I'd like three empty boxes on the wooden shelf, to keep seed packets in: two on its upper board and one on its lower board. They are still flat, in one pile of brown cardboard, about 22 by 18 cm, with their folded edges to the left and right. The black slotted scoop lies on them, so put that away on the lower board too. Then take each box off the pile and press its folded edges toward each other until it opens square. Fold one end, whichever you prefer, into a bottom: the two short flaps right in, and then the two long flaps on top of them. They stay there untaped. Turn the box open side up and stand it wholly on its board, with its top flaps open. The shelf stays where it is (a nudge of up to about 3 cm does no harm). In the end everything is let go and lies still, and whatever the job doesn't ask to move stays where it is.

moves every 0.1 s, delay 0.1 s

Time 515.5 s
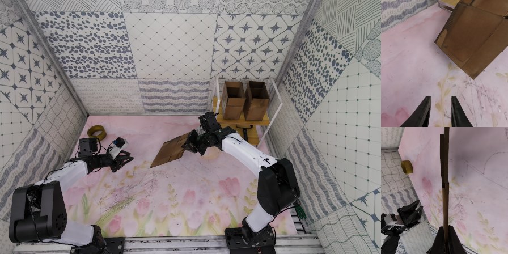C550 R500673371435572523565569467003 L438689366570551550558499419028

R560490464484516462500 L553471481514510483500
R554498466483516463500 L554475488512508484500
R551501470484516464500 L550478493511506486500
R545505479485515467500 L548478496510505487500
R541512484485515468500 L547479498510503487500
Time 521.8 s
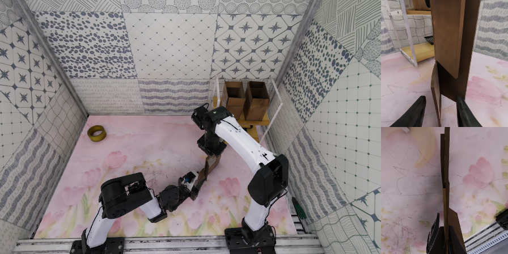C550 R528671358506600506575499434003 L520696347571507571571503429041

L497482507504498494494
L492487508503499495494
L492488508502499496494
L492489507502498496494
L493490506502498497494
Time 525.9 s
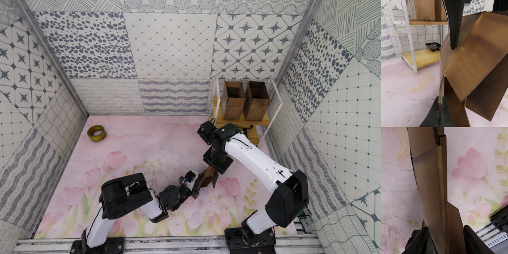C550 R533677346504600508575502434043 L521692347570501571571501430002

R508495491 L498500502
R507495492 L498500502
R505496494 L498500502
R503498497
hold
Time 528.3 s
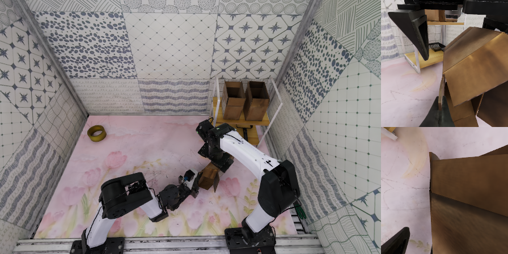C550 R534686357511598514575501434091 L520692349569501573573500431002

R505529499
R504529500
R501526503505500503500
R499522505505500503500
R499521505504500503500
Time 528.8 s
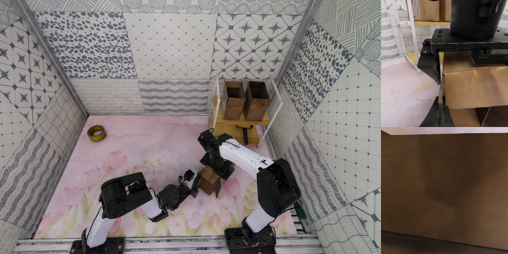C550 R538699353513599510575497434091 L519692349568501573573500432002

R498516504503500502500
R499513502
R499513501
R499513501
R499513501
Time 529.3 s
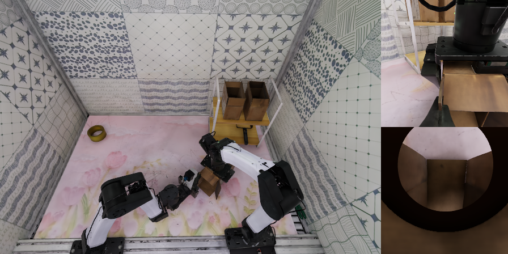C550 R538701353511598513575500434091 L519692349569501573573501431002

R500513501
R500513501
R500513501
R500513501
R499513501
R500513501
R500513501
R499513501
R500513501
R500513501
R498510500
R496507499498500500500
R495501494493499502500
R495494489488498504500
R492486489482497511500
R491479489478497516500
R492479492477498520500
R491482491475497521500
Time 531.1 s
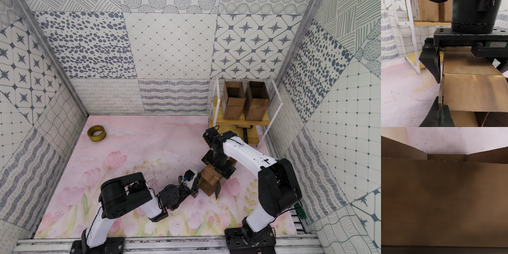C550 R538696354502600502575500434091 L519692349569501573573501431002

R492490493479498517500
R493494496484499513500
R492497494489498508500 L500501500500500500517
R492498494493498506500 L500501500500500500517
R492498495495499504500 L500501500500500500511
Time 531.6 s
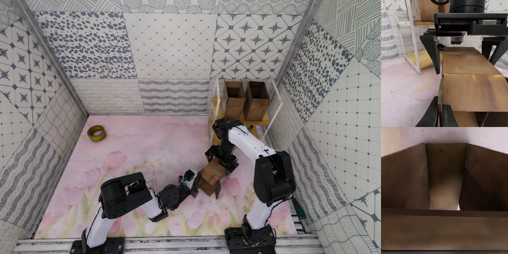C550 R538693354489598486575499434091 L519692349569501573573501431012

R493499496496499504500
R494499497496500503500
R494499497497500503500
R495499498497500502494
R496500498498500502494
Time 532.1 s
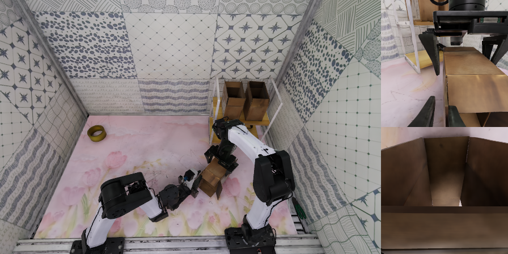C550 R537693353487598483575499434090 L519692349569501573573501431018

R497500500499500501488
R498500500500500501488
R498500502501500501488
R498500502501500501494
R498500502501500501494
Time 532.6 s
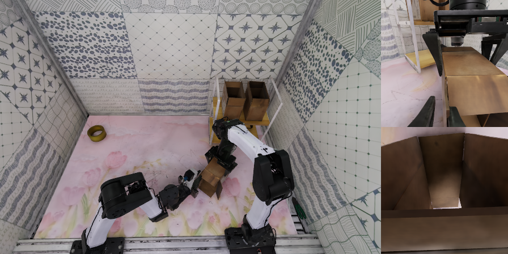C550 R537693353486597481576498435082 L519692349568501573573501432018

R498500502501500501494
R499500502501501501504
R499500502
R498500501
R498500501
R498500501
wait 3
L492499500501497499500
L482498501501493498500
R501494498499500500500 L472501489499493500500
R503488494497500499500 L465504477496494503500
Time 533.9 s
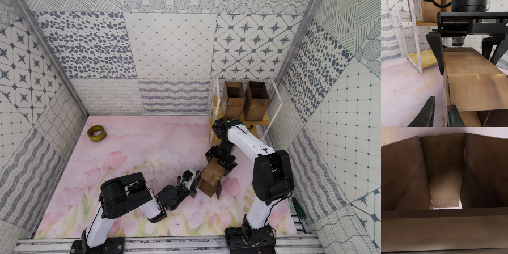C550 R537693353486597481575499434082 L517692348568500574574501432018

R504472492496500499500 L478509475492495506494
R508458489495499497500 L495507481490495506494
R510452490496499496500 L517516486491496505491
R511454489496499495500 L528532485491497507493
R512467489496499494500 L527536490493498507495
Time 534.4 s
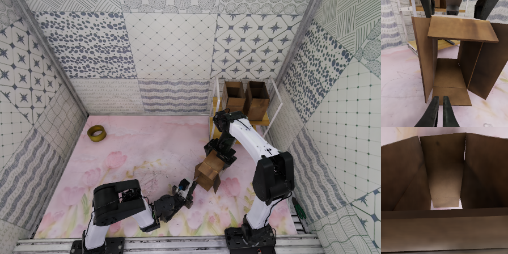C550 R534681356480597485575505434082 L514697338566511574574499433005

R512479489495499494500 L520540495494498508500
R513491488494499494500 L513531509496497507500
R512497488494499494500 L514519517498497505500
R512500490494499494500 L515509522500497502500
R511500491495498494500 L513505524501497502500
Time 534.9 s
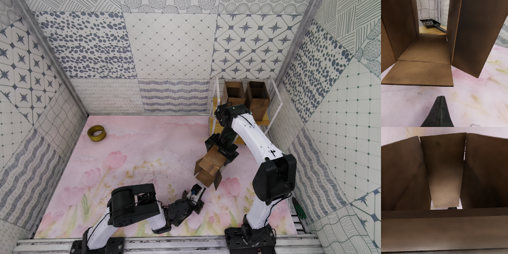C550 R534673356480597486575506434082 L524707337567517573574500432000

R511500492495498494500 L507498517501498503500
R511500492496498494500 L503491510501498503500
R510500493496499494500 L501483505502499503500
R508500494497499495500 L501472505502499502500
R507500495498499496500 L505465508
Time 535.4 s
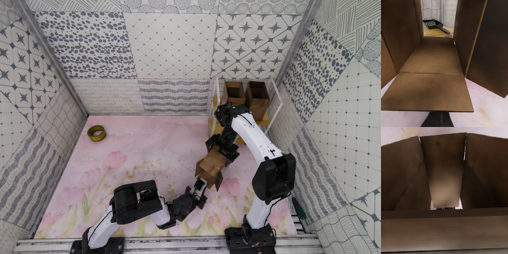C550 R535673355482597484575503434082 L527706342565518574575500434000

R505500494498499497500 L507464511
R504500493497499498500 L510470515502499500500
R503500493497499499500 L511476518502499500500
R502499493497500500500 L508480516
R501499492497500500500 L505482512
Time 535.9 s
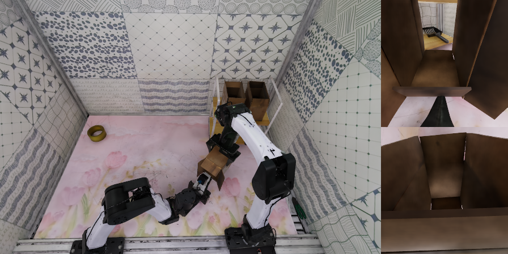C550 R537673356485598484576501435082 L530698345566516574575500433000

R500499492496500500500 L490474497501498503500
R500499492497500500500 L477463484500497505500
R500499492497500500500 L467443472500498505500
R501499493497500500500 L465431464501498504500
R501499493497500499500 L476424474502498501500
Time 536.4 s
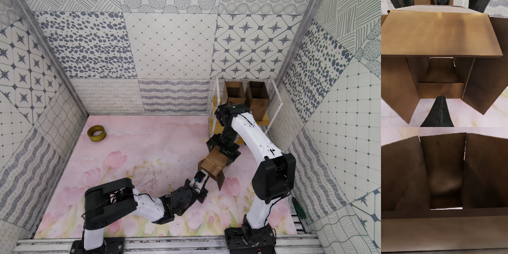C550 R537674356485598484576501435082 L525685340566516574574500433000

R501499493497500499500 L485425488503497499500
R501499493497500499500 L503454513503497501500
R502499493497501499500 L518476528503498503500
R502499493497501499500 L519503528503498503500
R502499493497501499500 L514523522503498502500
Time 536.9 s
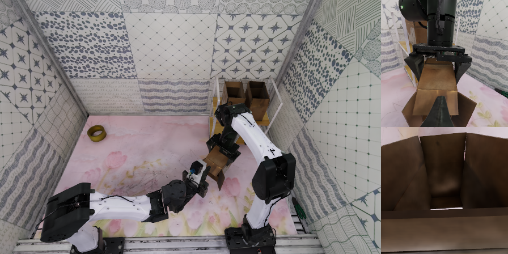C550 R537673356485598484576501435082 L525658339566506575575496434000

R502499493497500499500 L510533513502500503500
R502499493497500499500 L508530511501500502500
R502499493497500499500 L505519512
R502499493497501500500 L505516513501499503500
R502499493497501500500 L504508511
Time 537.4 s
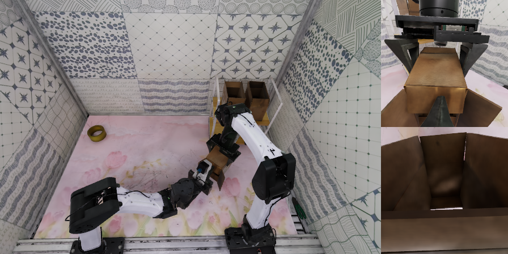C550 R537674356485598484576501435082 L530671344566509575575499434000

R502499493497500499500 L504499509
R502499493497500499500 L482501490501499500500
R502499493497500499500 L460508472500499500500
R503499493497500499500 L447511477498500502500
R503499493497500499500 L449497491498501500500
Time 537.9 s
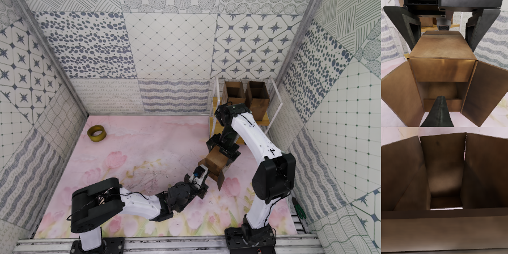C550 R537673355484597484575501434082 L523680341566515574574502433000

R503499493497500499500 L465481511500499496500
R503499493497500499500 L472483520501497497500
R502499493 L485492513
R502499494 L493497504
R502499494 L497496499
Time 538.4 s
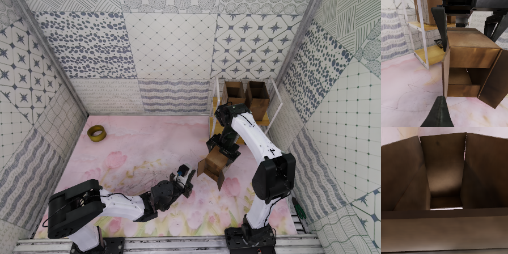C550 R537674355484597484575501434082 L511678344565515575576501435000

R502499494 L497495499
R502499494 L496495500
R502499494 L496495500
R502499494 L497495500
R502499494 L497497500
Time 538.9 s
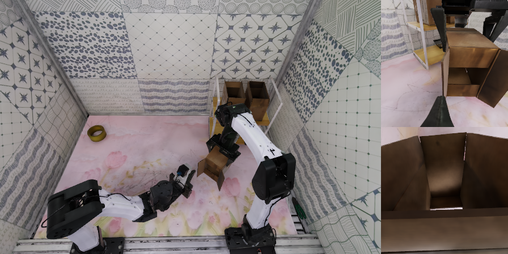C550 R537674355484597484575501434082 L511677343565514575575501434000

R502499494 L498500501
R502499494 L498502501
R502499494 L499503501
R502499494
R502499494
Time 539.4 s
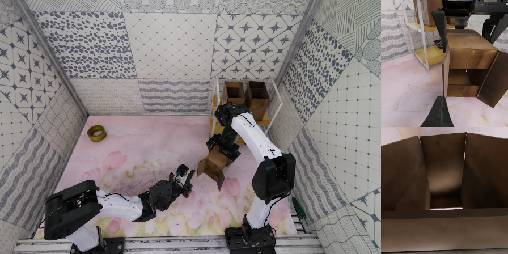C550 R537674355484597484575501434082 L510677343565514575575501434000

R502499494
R502499494 L498500512
R502499494 L496500523
R502499494 L508500530
R502499494 L525499529
R502499494 L542500506500503499500
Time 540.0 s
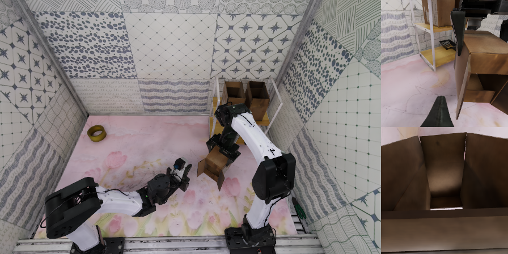C550 R537674355484597484575501434082 L508676351562514577578501437000

R502499494 L546503484499503500500
R502499494 L543505477
R502499494 L540504483
R501499495 L531504498
R501499496 L525504505
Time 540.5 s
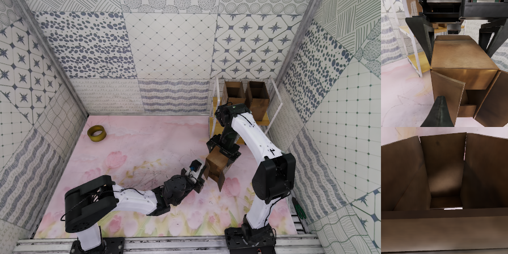C550 R537674355485597483576500435082 L523676348566514574575502434000

R501499496 L517505506
R500499495 L513505504
R499499494 L509505475
R498499492497499501500 L507505448
R499499493497499500500 L517505431
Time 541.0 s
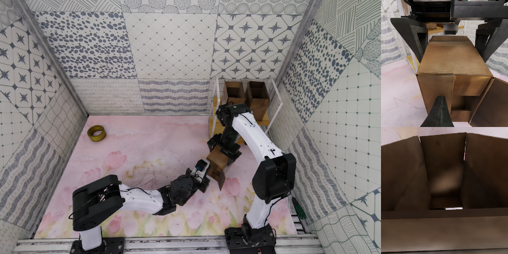C550 R537674356484598484575501434082 L527677346564515575576503435000

R502499494 L523499432499499497500
R504499494498500498500 L535490461500496495500
R504500494498500498500 L544491484499493495500
R504500494498500498500 L545499512499494498500
R504500494498500498500 L538509528498495501500
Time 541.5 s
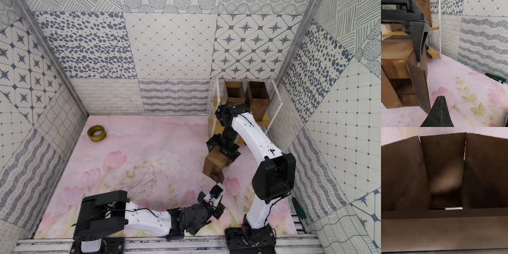C550 R537673355483597484575502434082 L541674324568512572573501431000

R504499494498500498500 L520513527498497502500
R503499494 L508512522498498502500
R503499494 L493511511
R503499494 L485510505
R503499494 L473509505
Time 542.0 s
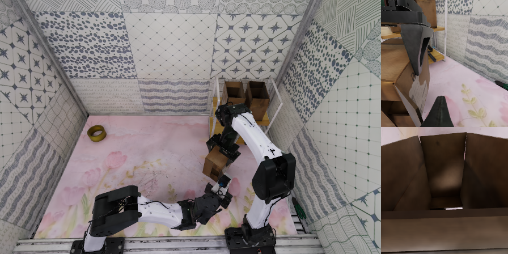C550 R537673355483597484575502434082 L545676333564514576576502435000

R503499494497500499500 L465498510
R503499493497500499500 L466486517501500495500
R503499492496500499500 L470483522501499493500
R503499492496500499500 L485485522502500494500
R503500492496500499500 L495488521501501495500
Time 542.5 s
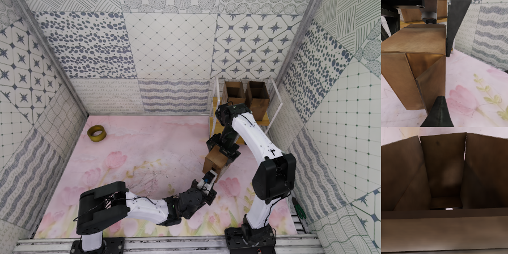C550 R536673356483597485575502434082 L532680339563518575576503435000

R503500493496500499500 L503489518501502496500
R503500493496500499500 L507490514501502496500
R503500493497500499500 L510489509502502496500
R502500493497500499500 L511491505502502496500
R502500493497500499500 L486501482501501497500
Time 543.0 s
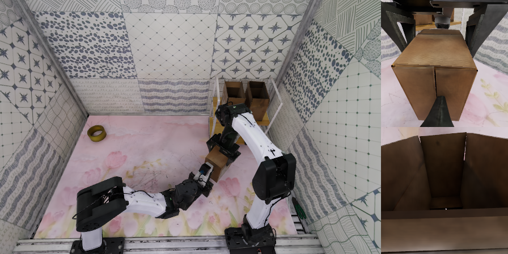C550 R537673356484597485575502434082 L530678345563517575576502435000

R502500493496500499500 L462508461501501497500
R502500493497500499500 L464507464
R501500493497500499500 L483491479502500494500
R501500494497500499500 L502478498503498491500
R501499494 L502483501502498493500
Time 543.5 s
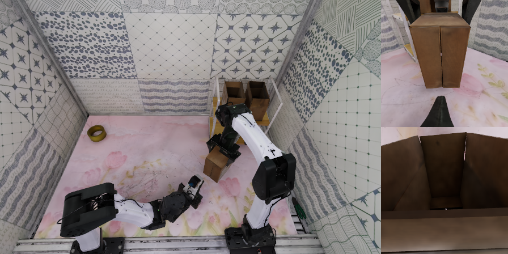C550 R537674355484597484575501434082 L520684335565519573574504433000

R501499494 L502487501501498494500
R501499494 L502488501501498495500
R501499494 L502489501501499495500
R501499495 L502491501501499497500
R502499494 L503493500
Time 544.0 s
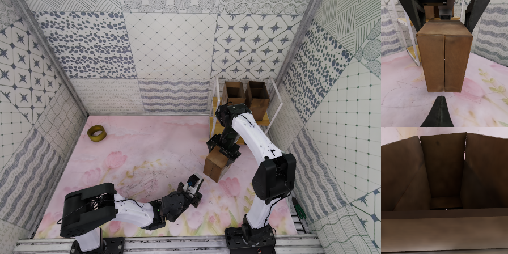C550 R537674355484597484575501434082 L519682336564516575576502435000

R502499494 L502496500
R502499495 L502498499
R502499495 L501500498
R502499494 L501501498
R502499495
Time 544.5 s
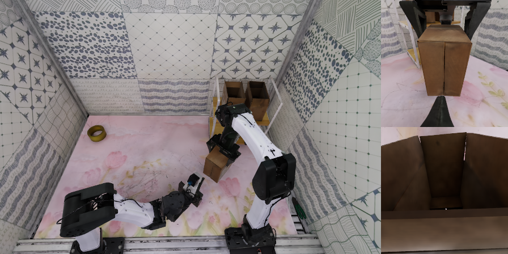C550 R537674355484597484575501434082 L520680336564514575576501435000

R502499495
R502499494
R501499495
R510494504509497491500 L502496497501511496500
R520488514520494483500 L505491494503522493500
R519476527537493479500 L494494499505526493500
R514467540551492479500 L481501506507525495500
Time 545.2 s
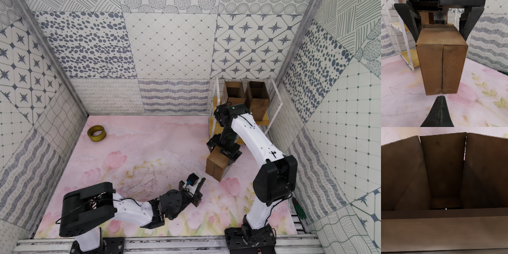C550 R539672355493599490578499437082 L520678336571511569570498428000

R506465547558490482500 L474508509507522498500
R498464556563489486500 L473511509506521499500
R493464558564488489500 L474513509506520500500
R489462557564487490500 L473517508505519501500
R487463553563486493500 L471525511503516503500
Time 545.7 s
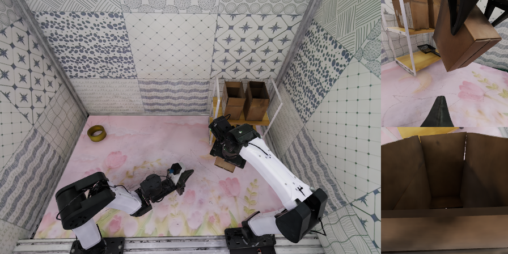C550 R545665353514591539591504458082 L508680346583505556556499417000

R485463548562485495500 L469533513501513505500
R484467544558483498500 L469534519498505506500
R481469541556481501500 L469533523496497507500
R487472540555482501500 L480526512497497505500
R494474539555484501500 L490521503497499504500
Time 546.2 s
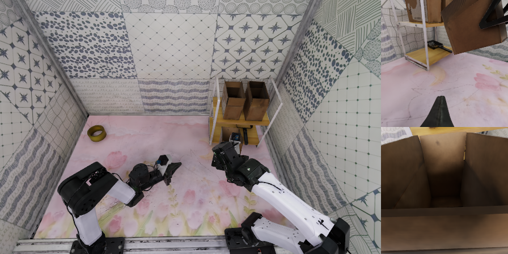C550 R546669356511565575599503484082 L495687358583507555555500417000

R501479539553486503500 L497519497498502504500
R507484540551487504500 L498517496498502504500
R517506532537494503500 L498516495498502504500
R526526524524500501500 L498516495498502504500
R521515520521501503500 L498515496498502503500
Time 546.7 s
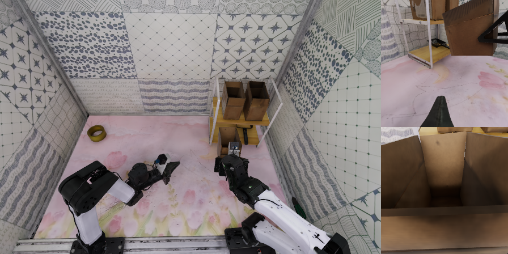C550 R550681360506550586600497495082 L494688359583508556556500417000

R507489520521500505500 L498512497499501502500
R486451528527496510500 L498506499
R483443530528497512500
R486449526525498511500 L499496500
R488452524524499510500 L500497500
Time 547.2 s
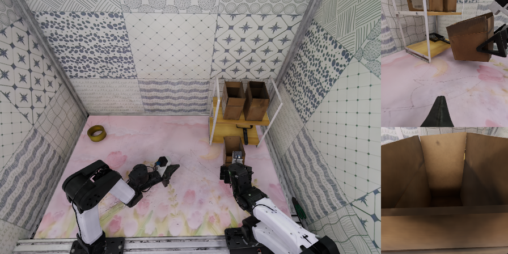C550 R557693359509552585600492494082 L493692358583511554554500416000

R490454523523500510500 L500498500
R491457521521500509500
R492461518519500509500
R493465516517500508500
R494468513515500507500
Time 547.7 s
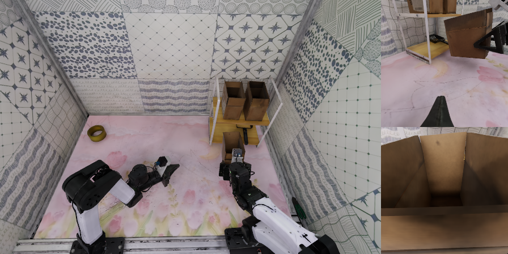C550 R556689362507545589600496494082 L493692358583510554555501416000

R495472511513500506500
R496476509511500505500
R497479508509500505500
R498483506508500504500
R498487505506500503500
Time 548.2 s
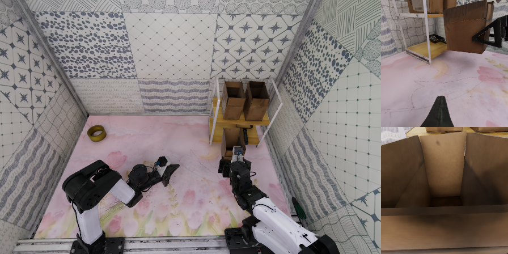C550 R554684364505538592600500494082 L493692358583510554555501416000

R498491503504500502500
R499495501
hold
hold
hold
